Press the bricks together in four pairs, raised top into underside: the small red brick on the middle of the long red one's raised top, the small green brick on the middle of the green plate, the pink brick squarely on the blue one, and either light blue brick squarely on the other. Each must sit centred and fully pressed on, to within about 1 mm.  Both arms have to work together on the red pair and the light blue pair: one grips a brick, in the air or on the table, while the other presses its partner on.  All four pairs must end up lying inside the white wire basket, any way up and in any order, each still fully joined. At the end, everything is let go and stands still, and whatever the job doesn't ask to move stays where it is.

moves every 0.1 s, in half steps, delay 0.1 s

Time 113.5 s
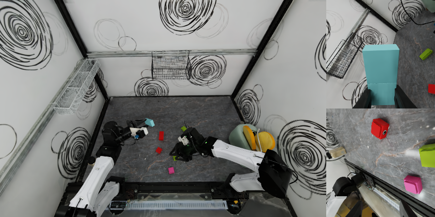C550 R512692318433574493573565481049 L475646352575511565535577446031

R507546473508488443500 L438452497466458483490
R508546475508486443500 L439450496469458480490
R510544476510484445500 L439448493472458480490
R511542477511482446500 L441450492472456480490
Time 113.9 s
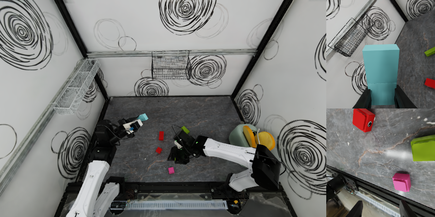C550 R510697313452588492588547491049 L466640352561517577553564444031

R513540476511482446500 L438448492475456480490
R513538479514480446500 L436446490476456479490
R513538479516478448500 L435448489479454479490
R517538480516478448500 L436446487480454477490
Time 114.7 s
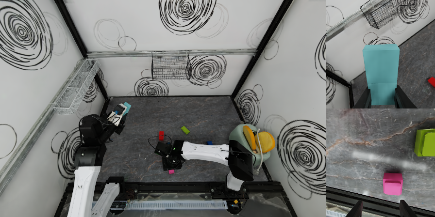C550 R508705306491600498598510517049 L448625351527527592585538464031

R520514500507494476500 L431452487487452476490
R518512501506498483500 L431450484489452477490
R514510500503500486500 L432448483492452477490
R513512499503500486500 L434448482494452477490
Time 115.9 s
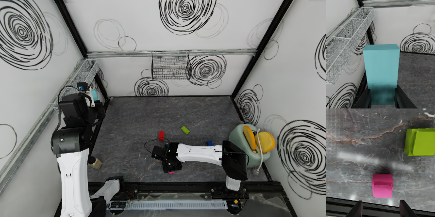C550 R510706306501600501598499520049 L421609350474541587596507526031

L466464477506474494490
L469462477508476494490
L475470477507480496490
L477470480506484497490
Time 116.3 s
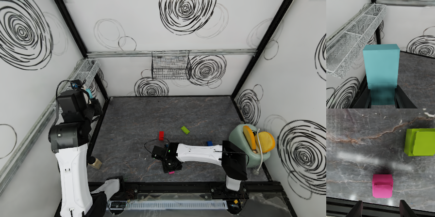C550 R510706306501600501598499520049 L416606349465543583593503537031

L479470482507486499490
L480470483507486499490
L480470483507486499490
L486470483508488500490
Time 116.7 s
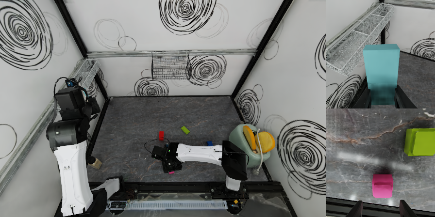C550 R510706306501600501598499520049 L414605349461544581590501543031

L489474483507492501490
L493478482506494503490
L496476484506496503490
L497476486507498504490
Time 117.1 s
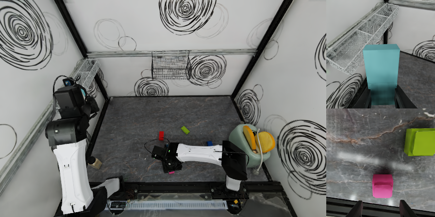C550 R510706306501600501598499519049 L413605349458544579589500546031

L499478487508498503490
L499480487506500503490
L500482489506500503490
L500486492
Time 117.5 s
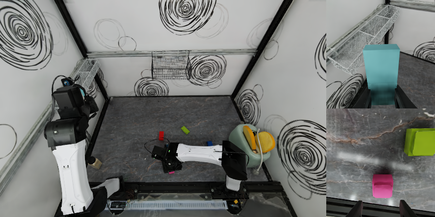C550 R510706306501600501598499519049 L412602347458542580588500547031

L500496497
hold
L499502504
L499502504
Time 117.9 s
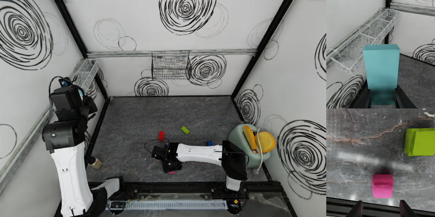C550 R510706306501600501598499519049 L412601346457541581588499547031

L499502504
L499502504
L500502506
L501502504
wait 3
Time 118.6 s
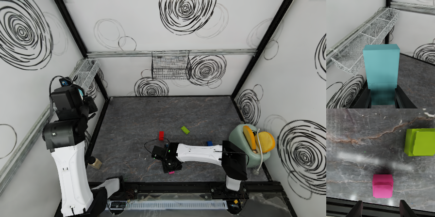C550 R510706306501600501598499519049 L412602347457541580588500547031

L482500513496506501490
L460500523490510501490
L441498537487516499490
L442500547484526499490
L452510548482534496490
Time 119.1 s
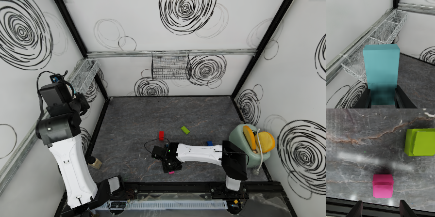C550 R510706306501600501598499519049 L400600351455544578587503549031

L458518548482538493490
L462514541487538493490
L463512540490538493490
L463526540492536492490
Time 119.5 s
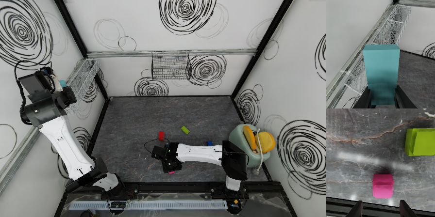C550 R510706306501600501598499519049 L387601358464550579592505539031

L462538541494536489490
L465546538496532487490
L473546533496530490490
L482544530497526492490
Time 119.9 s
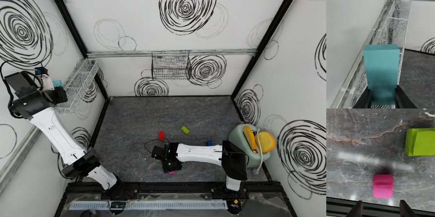C550 R510706306501600501598499519049 L376608365475554580596503528031

L497548520489524492490
L506554514483520492490
L508548508483514492490
L513550501482512490490
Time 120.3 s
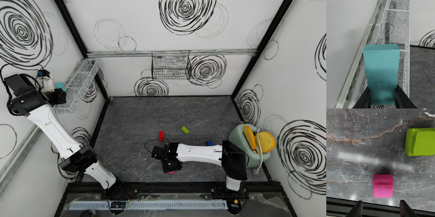C550 R510706306501600501598499519049 L374614368482559578598503520031

L517542497484510490490
L516540499483510492490
L513540499484508490490
L511538500486506492490
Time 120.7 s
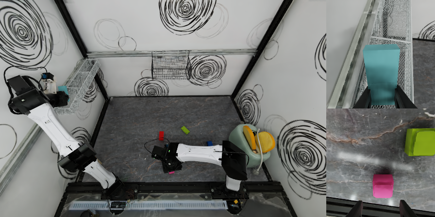C550 R510706306501600501598499519049 L374618368485564575598503517031

L513536499486506492490
L513534499486506492490
L513536499486506492490
L511536500486506492490
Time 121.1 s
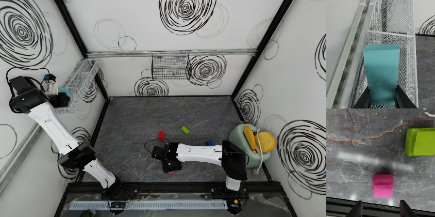C550 R510706306501600501598499519049 L374622368486567573599503516031

L513528499489506492490
L513524499492504492490
L513518499494504492490
L513514499494502492490
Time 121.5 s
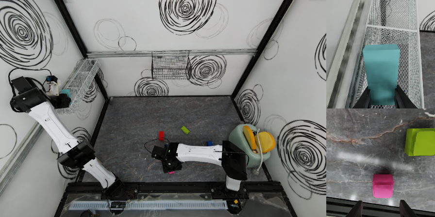C550 R510706306501600501598499519049 L374624368488570571599503515031

L513512499496502493490
L513512499496502493490
L511512500496502493490
L510510499497502494490
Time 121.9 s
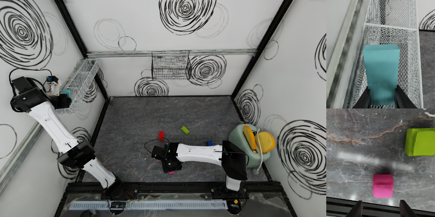C550 R510706306501600501598499519049 L374624367489570570599502514031

L506508500
L506508500
L504508499
L504508499
L504506496
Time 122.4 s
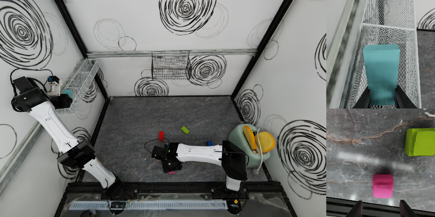C550 R510706306501600501598499519049 L375625368490570571599502513031

L503506494
L503506494
L503506494
L503506494
L503506494
R501514501 L503506494497500497515
R504530501500502500500 L503506494496500496515
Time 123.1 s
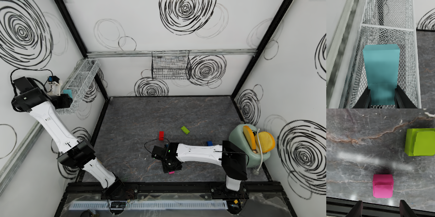C550 R510706306501600501598499519049 L375625368490570571599502512031

R504544501 L504504496497500497513
R510556499 L511506497497502494500
R507552499 L511488494504500496500
R506542500 L511472489511496497500
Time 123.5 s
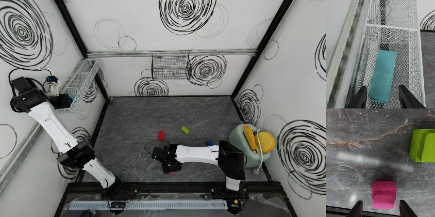C550 R510713306501600501598499519049 L373624368488570571599503514043

R503526500 L513444479524494499500
R506516500 L514414469535490501500
R507512499 L514408472535492504500
R511512497 L524406465535494510500
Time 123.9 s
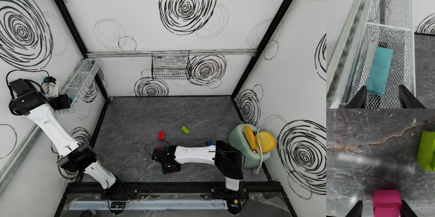C550 R509715307499600501598500519049 L377621363489567574598497518043

R514512497 L527406462535496516500
R514512497 L527410459533496518500
R511508497 L533408456533498524500
R507504499 L538418456528500523500
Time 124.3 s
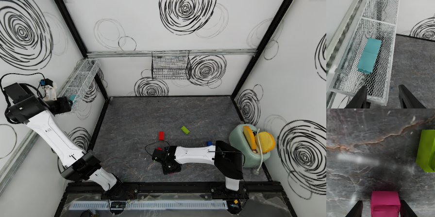C550 R510716306500600501598499519049 L384615355488562577598493520043

R504502499 L541434453524502521500
L547450462517504517500
L557470469511508514500
L558480476508510511500
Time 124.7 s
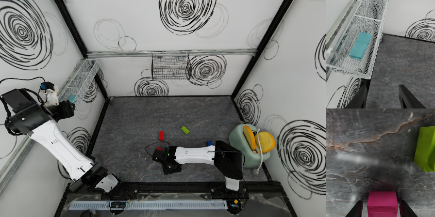C550 R511716306501600501598499519049 L394613346489561578598493520043

L559496492504512510500
L558506504501514510500
L552514513499514510500
L542518517497512511500
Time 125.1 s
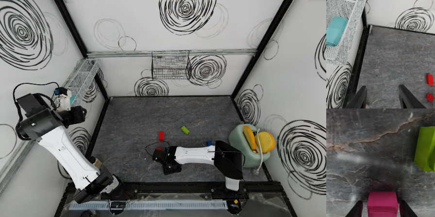C550 R511716306501600501598499519049 L408620344500567574599488510043

L538518518497510511500
L537516520499508513500
L535516521500506514500
L537518523500506517500
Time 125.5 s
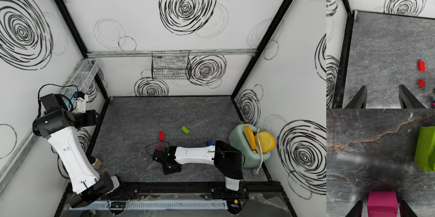C550 R511716306501600501598499519049 L419630344510576565599486502043

L533516527503506517500
L530514533504506518500
L530514538507504518500
L530512541510504518500
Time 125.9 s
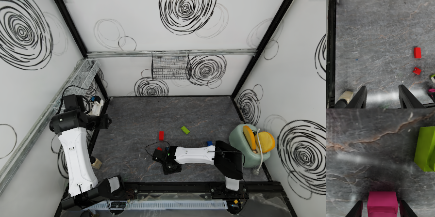C550 R511716306501600501598499519049 L430640344514584553599487494043

L530510544511504520500
L523504545516502518500
L520498548517502517500
L513492547520500514500
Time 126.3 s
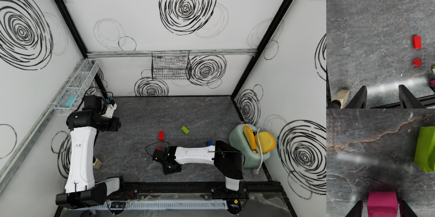C550 R511716306501600501598499519049 L438648344513589543599492487043

L506482548523498511500
L504482549524498510500
L504480549523498508500
L504480549524498507500
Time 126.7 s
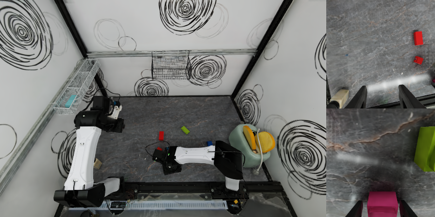C550 R511716306501600501598499519049 L441651344511590541599495484043

L503480548524498507500
L503482548523498506500
L504480549523498506500
L506478551524498504500
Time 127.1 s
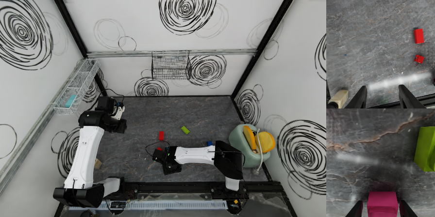C550 R511716306501600501598499519049 L443652344510591540598497483043

L501478549524498504500
L497474548524498504500
L494470548525496503500
L494470548525496503500
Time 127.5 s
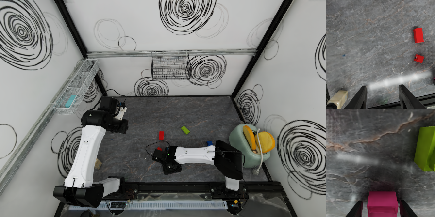C550 R511716306501600501598499519049 L444653344510592539598497482043

L494468548527498501500
L496468547527498501500
L496470544524498501500
L499474535520498500500
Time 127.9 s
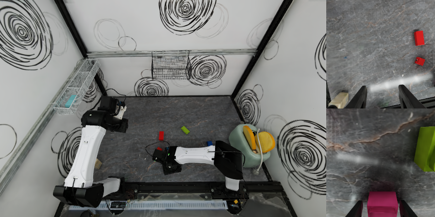C550 R511716306501600501598499519049 L444652347509590543599499483043

L499478527517500500500
L500482520511500500500
L500486511508500500500
L500490506
